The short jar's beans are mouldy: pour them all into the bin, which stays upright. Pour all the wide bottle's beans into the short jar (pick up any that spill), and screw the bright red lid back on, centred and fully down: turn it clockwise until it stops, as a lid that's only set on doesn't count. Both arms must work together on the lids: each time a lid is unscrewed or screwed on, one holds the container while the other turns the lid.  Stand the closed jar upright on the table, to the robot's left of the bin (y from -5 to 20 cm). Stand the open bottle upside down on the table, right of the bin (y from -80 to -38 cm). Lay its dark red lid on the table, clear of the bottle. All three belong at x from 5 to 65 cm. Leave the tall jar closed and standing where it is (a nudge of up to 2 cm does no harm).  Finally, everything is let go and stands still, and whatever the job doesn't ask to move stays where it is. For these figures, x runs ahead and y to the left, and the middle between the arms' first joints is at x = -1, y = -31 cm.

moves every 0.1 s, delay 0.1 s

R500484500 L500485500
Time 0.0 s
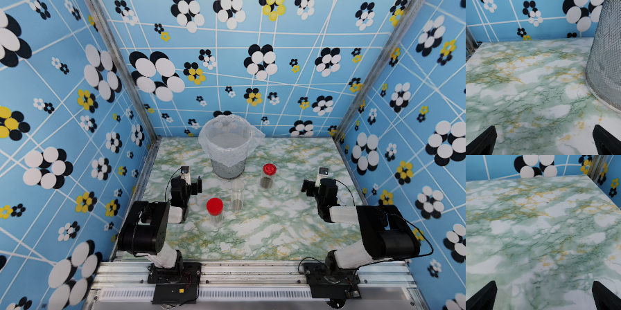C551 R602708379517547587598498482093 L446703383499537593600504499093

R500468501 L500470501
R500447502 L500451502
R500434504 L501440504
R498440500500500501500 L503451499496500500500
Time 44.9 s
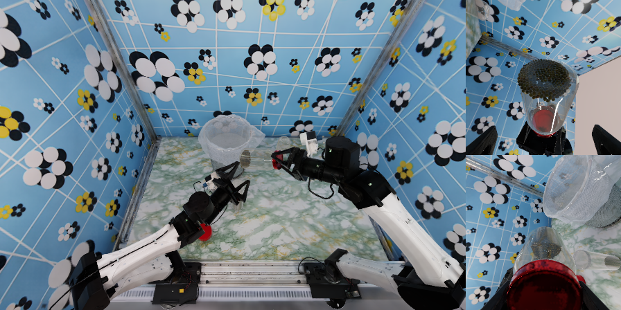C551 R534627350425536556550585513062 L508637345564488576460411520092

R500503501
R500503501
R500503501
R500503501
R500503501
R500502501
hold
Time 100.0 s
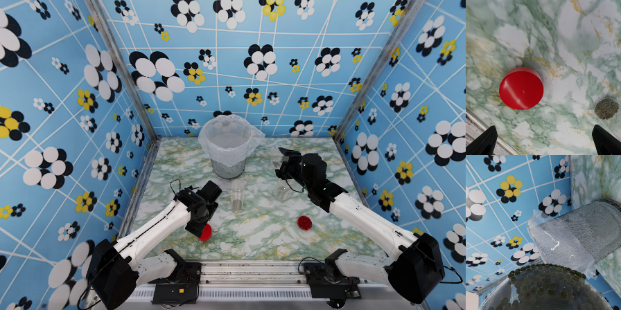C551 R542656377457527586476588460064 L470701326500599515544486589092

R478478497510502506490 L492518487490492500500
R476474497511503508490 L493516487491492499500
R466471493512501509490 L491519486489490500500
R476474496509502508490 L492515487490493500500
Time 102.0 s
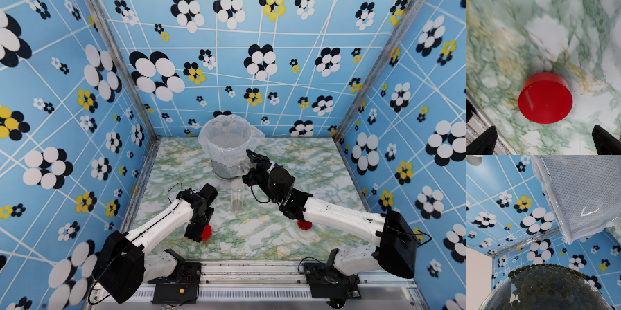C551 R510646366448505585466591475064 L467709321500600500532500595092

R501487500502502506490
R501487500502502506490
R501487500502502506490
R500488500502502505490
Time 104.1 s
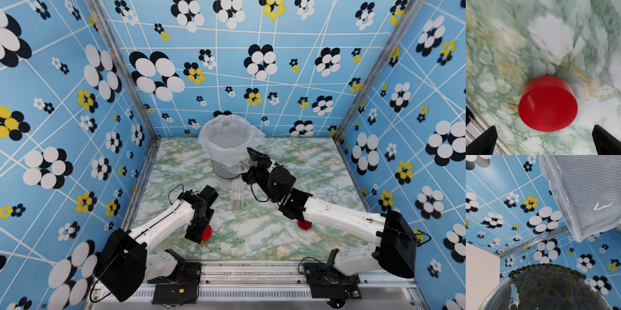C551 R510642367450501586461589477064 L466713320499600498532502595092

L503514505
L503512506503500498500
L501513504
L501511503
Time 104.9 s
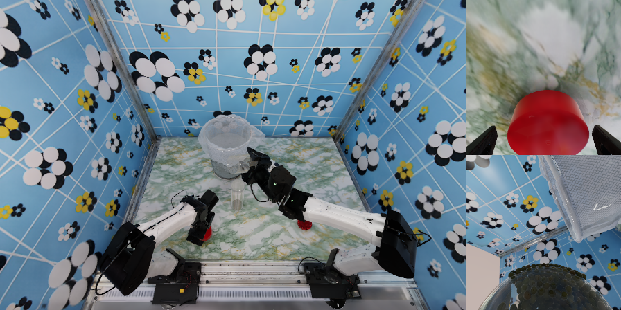C551 R510642367450501586462589477064 L467721320500600499532501595092

L500507503
L501504503
L500502502
L499502501
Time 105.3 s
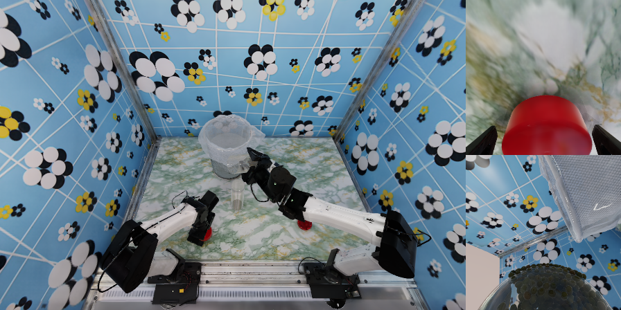C551 R510642367450501586462589477064 L467722321500600500532500595092

L499502500
L499502500
hold
hold
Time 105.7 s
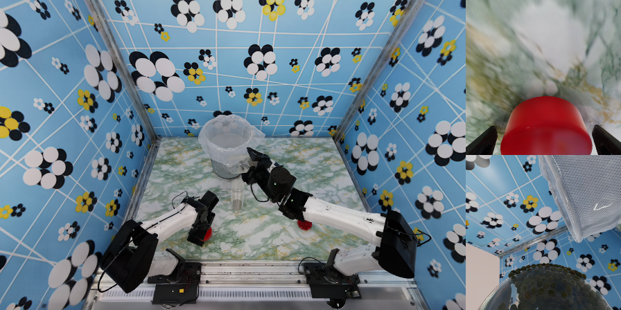C551 R510642367450501586462589477064 L467723321500600500531500595092

hold
hold
hold
L500500500500501500460
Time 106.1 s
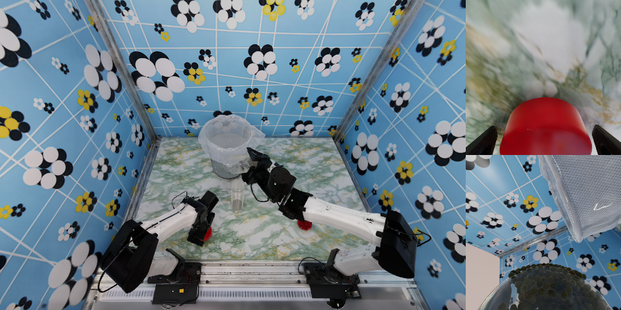C551 R510642367450501586462589477064 L467723321501600500531500595092

L500500500500501500460
L500500500500501500460
L500500499499500500460
L500500499499500500460
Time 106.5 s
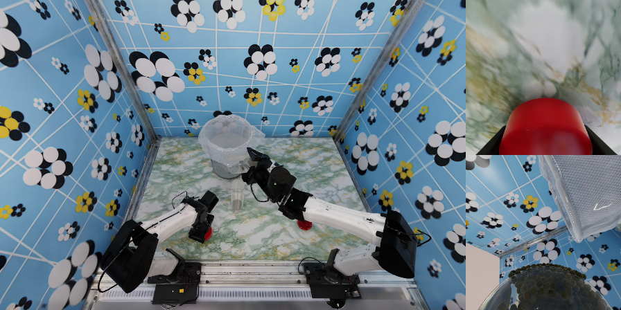C551 R510642367450501586462589477064 L467723321501600500532499595069

L500500499499500500460
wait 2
L501488500
L501476501500500499490
L506458508504502495490
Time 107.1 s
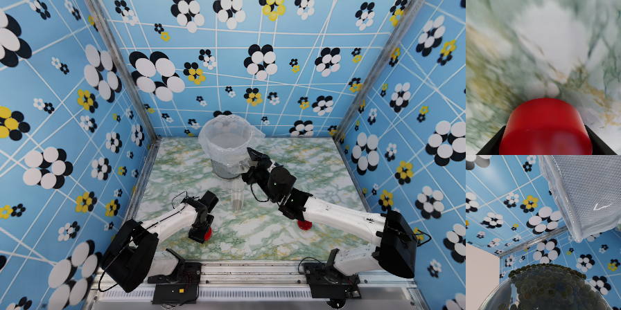C551 R510642367450501586462589477064 L467722320500600499532501595069

L512445514509503491490
L515437516512505487490
L516436514512506485490
L516436513513507484490
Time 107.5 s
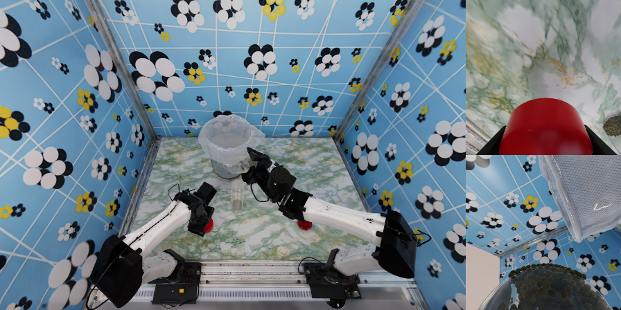C551 R510642367450501586462589477064 L470706326510599509533488594069

L517436512514508483490
L517435511515509482490
L517433510516509481490
L516431508517509481490
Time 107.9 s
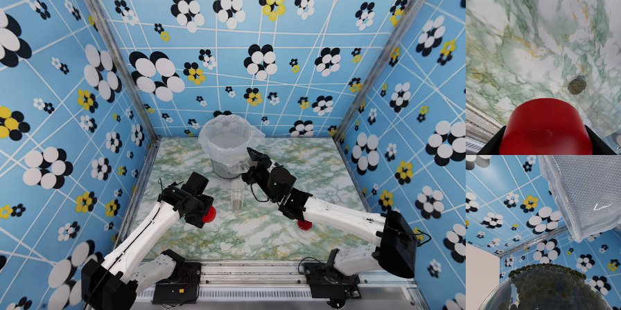C551 R510642367450501586462589477064 L474687330526594522535470589069

L515429506518509481490
L512427503520509481490
L510425500521509481490
L509424497522509481490
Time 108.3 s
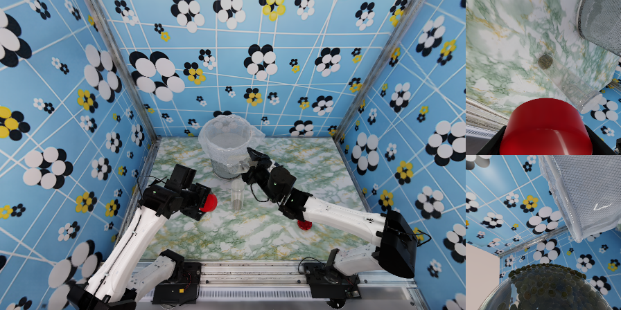C551 R510642367450501586462589477064 L476667332543583535533450580069

L510423496522510482490
L515424500522511482490
L520425504522513483490
L528431514521515483490
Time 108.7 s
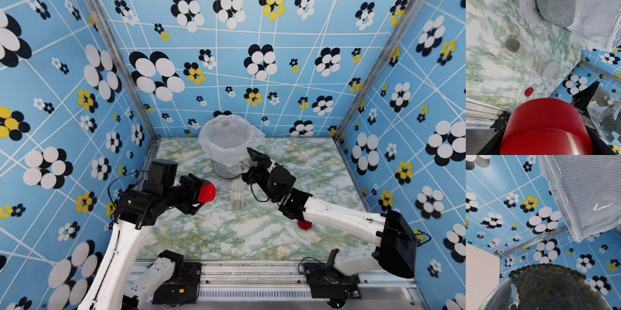C551 R510642367450501586462589477064 L478646331558567546527430567069

L534436525520516483490
L534451529518514486490
L530462525516511489490
L524467517515508491490
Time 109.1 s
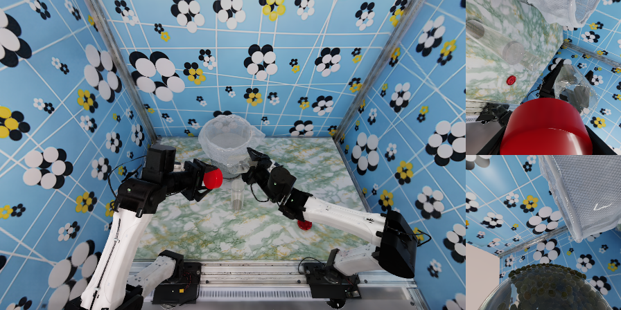C551 R510642367450501586462589477064 L485635338570555545525422558069

L521468511514507492490
L517469507513505493490
L515473507511504493490
L514475506510503494490
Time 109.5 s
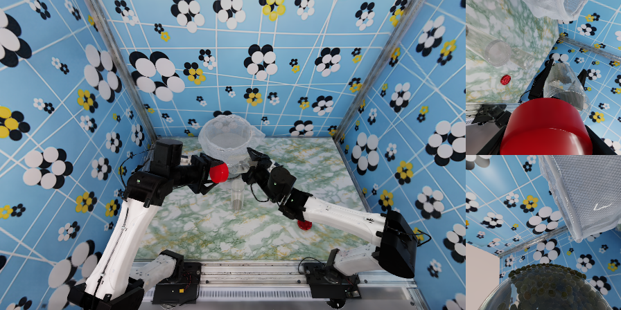C551 R510642367450501586462589477064 L489634342574552543526419553069

L514477506510502494490
L514480506509502494490
L513482508509501495490
L511485508508500496490
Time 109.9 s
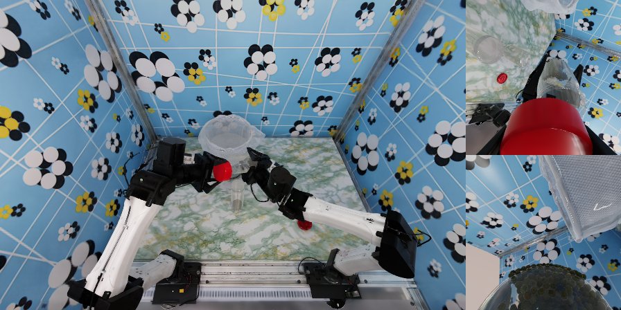C551 R510642367450501586462589477064 L492632342576549543525418551069

L509487507507500496490
L507487506507500496490
L505486506507500496490
L505485505507500496490
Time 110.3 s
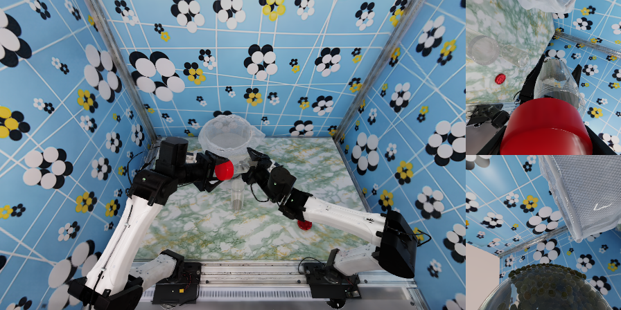C551 R510642367450501586462589477064 L493633343576549543525417550069

L505485504506500496490
L505485504506500497490
L504487503506500497490
L503489503505500498490
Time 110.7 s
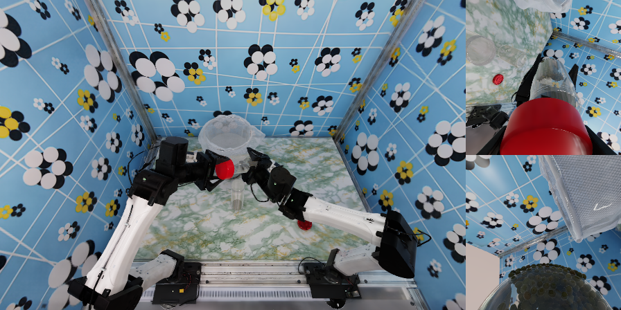C551 R510642367450501586462589477064 L494631344576547544524416549069

L502491502504500498490
L501494501
L500496500
L500498499
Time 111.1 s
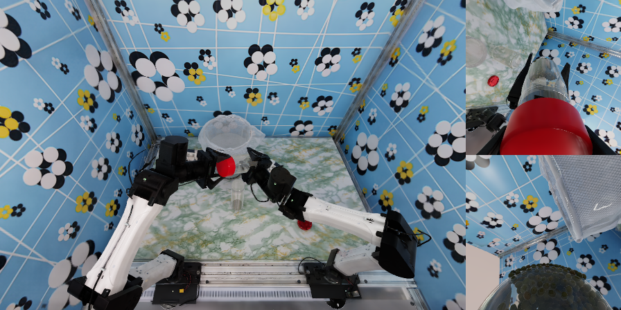C551 R510642367450501586462589477064 L495629345577544546522414546069

L499498498
L499498498
L499499498
L499499498
L500499499
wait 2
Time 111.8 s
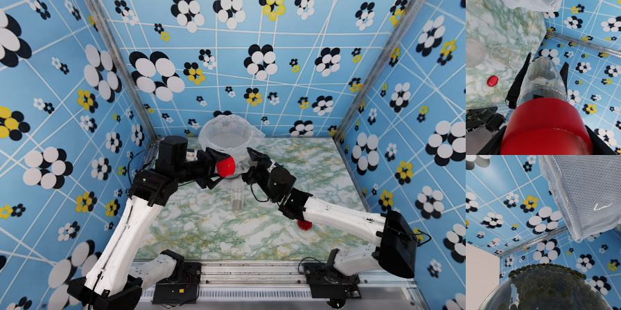C551 R510642367450501586462589477064 L495629345577544546522414545069

hold
L503503503
L507506506499502500490
L512509510
L516512513
L513511511
L511512511
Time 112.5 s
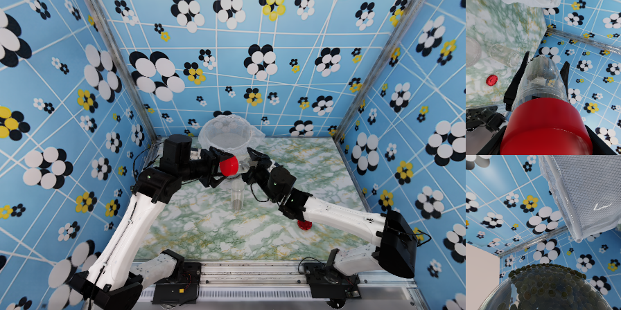C551 R510642367450501586462589477064 L498630346579543544523413544069

L510513511
L513514511
R498500498 L513515511
R496500496 L513515511
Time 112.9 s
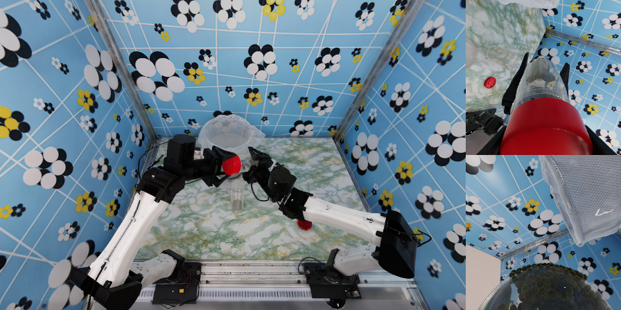C551 R512643368452501588461589478064 L500630347578543546523413544069

R494500495501497501490 L514515510
R493500494501496501490 L516514510
R493499495501496501490 L518512508499503498490
R499502499 L512509506
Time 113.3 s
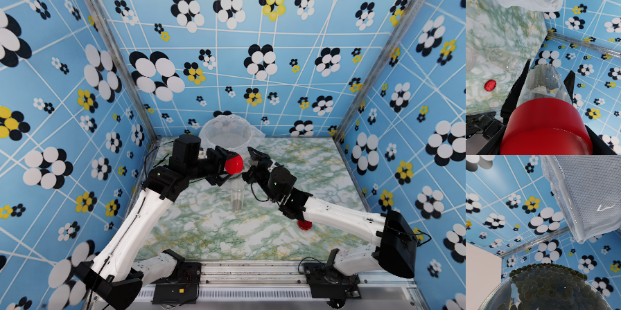C551 R510642367450500587461589478064 L502633349577545546523414545069

R502504502 L507506505
R502504501 L506506505
R501504501 L506507504
R501504501 L506507504
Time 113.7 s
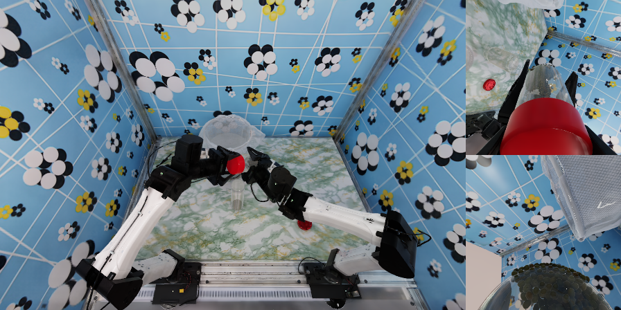C551 R510642367450499586461589478064 L503633350577544545523414545069

R501503501 L506506504
R500502500 L505505503
L504503502
L504503502
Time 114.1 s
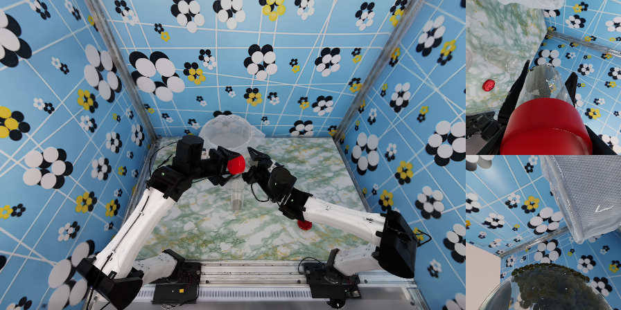C551 R511642367450500587461589478064 L503634350578544546522414545069

R498500499 L503502501
R498499498 L503502501
R497499498 L503502500
R497499498 L502502500
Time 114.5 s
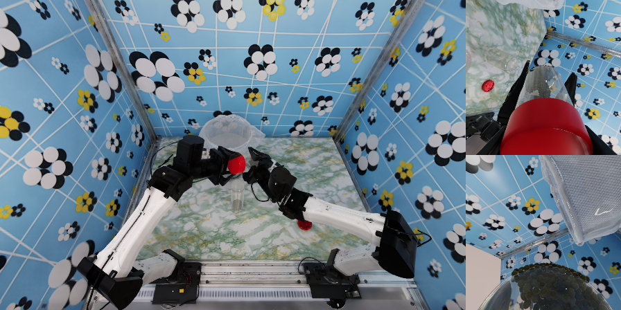C551 R511643367451500587461589478064 L504634351578543546522413545069

R497499497 L502502500
R496499497 L502502500
R496499497 L502502500
R496498498 L502501500
R496498497 L502501500
R496498497 L502501499
R496498497 L502501499
R496498497 L502501499
R496499497 L502501499
R496499497 L501501499506504504490
R496498497 L501501499512507508490
R496499497 L502501499518511511490
R496498497 L502501499521512513490
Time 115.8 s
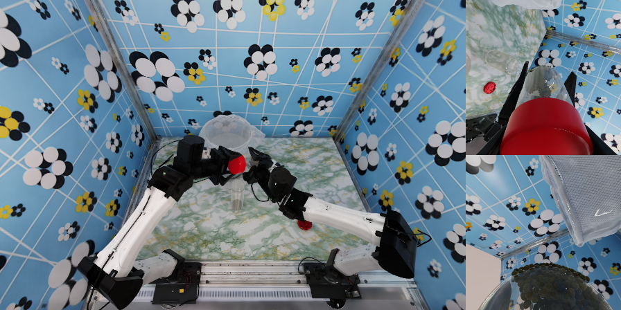C551 R511643368452500588461589478064 L504634351578543546526412540069

R496499497 L501501499533519520490
R496499497 L501501499545524526490
R496498497 L501501499554529531490
R496498497 L501501499558531534490
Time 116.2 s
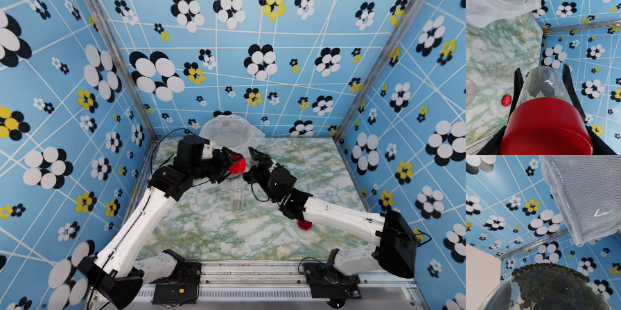C551 R511643368452500588461590478064 L504635351578543546545411507069

R496498497 L501501499561533535490
R496498497 L501501499562533536490
R496498497 L501501499546525527490
R496498497 L501501499529516517490
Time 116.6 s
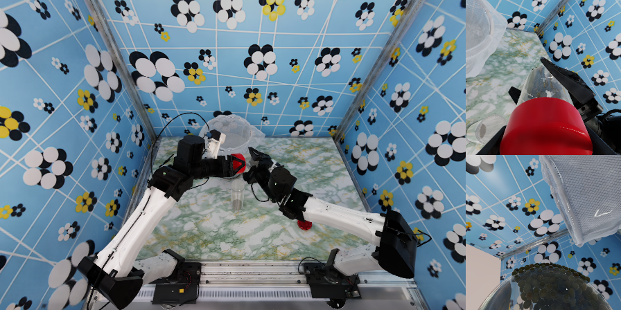C551 R511643368452500588461590478064 L504635351578543546563441449069

R496498497 L501501500516509510490
R496498498 L501501500509506506490
R496498498 L501501500506504504490
R496498497 L501501500504503503490
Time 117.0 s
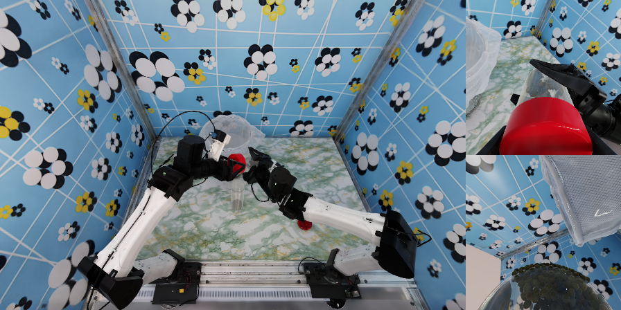C551 R511643368452500588461590478064 L504635351578543546563457435069

R496498498 L501501500503502503490
R496498498 L501501500503502502490
R496498498 L501501500503502502490
R496498497 L501501500502502502490
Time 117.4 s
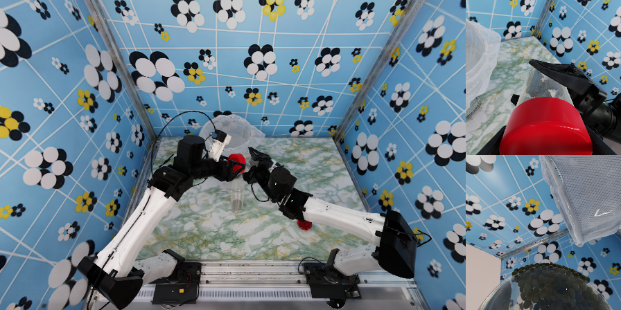C551 R511643368452500588461590478064 L504635351578543546562458434069

R496498498 L501501500502502502490
R496498498 L501501500502502502490
R496498498 L501501500502502502490
R496498498 L501501500507504505490
R496498498 L501501500511507507490
R496498498 L501501500515509509490
R496498498 L501502500517510511490
R496498498 L501501500514508509490
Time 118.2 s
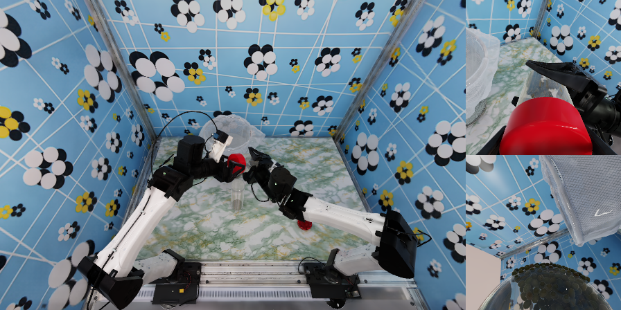C551 R511643368452500588461590478064 L504635351578542546561466428069

R496498498 L501501500510506506490
R496499498 L501501500506504504490
R496499498 L501502500504503503490
R496498498 L501502500503502503490
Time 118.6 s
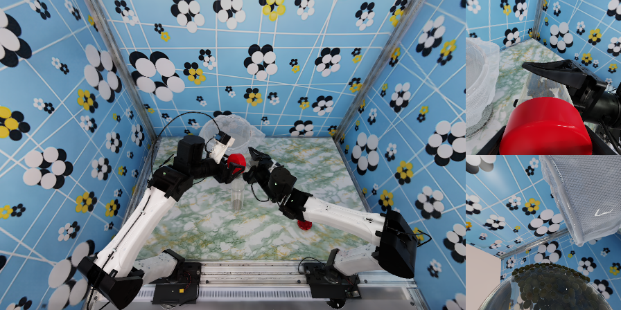C551 R511643368452500587461590478064 L504635350578542546559474424069

R497498498 L501502500503502503490
R497499498 L501502500503502503490
R497499498 L501502500503502502490
R496499498 L501502500502502502490
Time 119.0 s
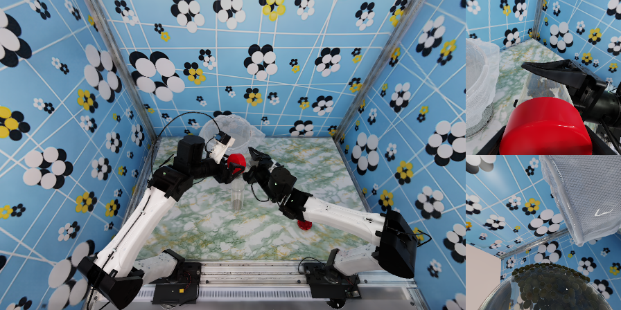C551 R511643368452500587461590478064 L504635350578542546559475423069

R496499498 L501502500502502502490
R497499498 L501502500502502502490
R497499498 L501502500502502502490
R496499498 L501502500502502502490
R497498498 L501502500506504505490
R497499498 L501502500511506507490
R496499498 L501502500514508509490
R496499498 L500502500516509510490
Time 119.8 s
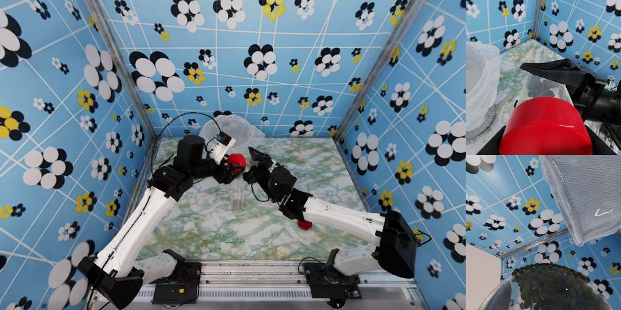C551 R511643368452500587461589478064 L504635350578542546558480421069

R497499498 L501502500513507508490
R497499498 L500502500509505506490
R496499497 L500502500506504505490
R496499498 L500502500506504505490
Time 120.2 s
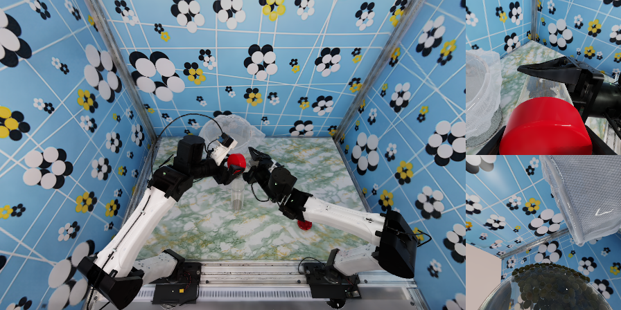C551 R511643368452500587461590479064 L504634350578542546555488418069

R496499498 L501502500506504505490
R497499498 L500502500506504505490
R497499498 L500502500506504505490
R496499498 L500502500506504505490
R496499498 L500502500506504505490
R497499498 L501502500506504505490
R497499498 L500502500506504505490
R496499498 L500502500506504505490
R496499498 L500502500506504505490
R496499498 L500502500509505506490
R497499498 L500502500511506508490
R497499498 L501502500511506507490
R497499498 L500502500511506507490
R497499498 L500502500511506507490
R497499498 L500502500511506507490
R497500498 L500503500511506507490
R497500498 L500503500510506507490
R496500498 L500503500510506507490
R496500498 L500503500510506507490
R497500498 L500503500510506507490
R497500498 L500503500510506507490
R496500498 L500503500510506507490
R496500498 L500503500510506507490
R496500498 L500503500510506507490
R497500498 L500503500506504505490
R496500498 L500503500502502503490
R496500498499498500530 L500503500502502503490
R497500498499499500530 L500503500502502503490
R497500498499499500525 L500503500502502503490
